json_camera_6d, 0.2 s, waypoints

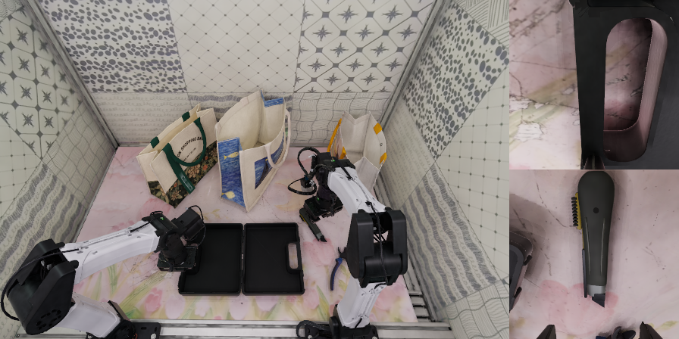R 214 157 885, 2 64 77, 91 -33 25, 55. L -221 305 835, 0 65 76, 100 1 -2, 0. Camera 885, -1 -63 -77
{"right": {"position": [0.214, 0.157, 0.885], "rotation": [-0.415, -0.695, 0.587, 0.910, -0.333, 0.249], "gripper": 0.055}, "left": {"position": [-0.221, 0.305, 0.835], "rotation": [0.020, -0.764, 0.645, 1.000, 0.013, -0.015], "gripper": 0.000}}

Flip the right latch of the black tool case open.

{"right": {"position": [0.214, 0.164, 0.895], "rotation": [-0.412, -0.697, 0.587, 0.911, -0.328, 0.250], "gripper": 0.056}, "left": {"position": [-0.219, 0.301, 0.826], "rotation": [0.020, -0.767, 0.641, 1.000, 0.011, -0.018], "gripper": 0.000}}
